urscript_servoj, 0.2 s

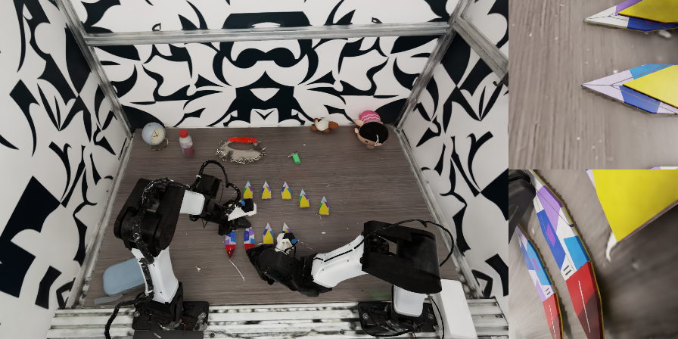R joints 76 107 40 25 22 108, 165 85 24, 53 58 -62, -42 -46 -78, 34. L joints -14 105 43 -9 48 66, 273 108 16, 1 -76 -65, -100 -2 1, 2. Camera -148 70 882, 60 1 -80, 1 -100 -1
servoj([1.3205, 1.8737, 0.6969, 0.4353, 0.3830, 1.8791]) # right
rq_move(163) # right
servoj([-0.2386, 1.8355, 0.7573, -0.1561, 0.8374, 1.1482]) # left
rq_move(250) # left

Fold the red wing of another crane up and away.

servoj([1.3164, 1.9091, 0.7533, 0.4039, 0.3744, 1.8741]) # right
servoj([-0.2366, 1.8395, 0.7349, -0.1313, 0.8278, 1.1431]) # left
rq_move(251) # left
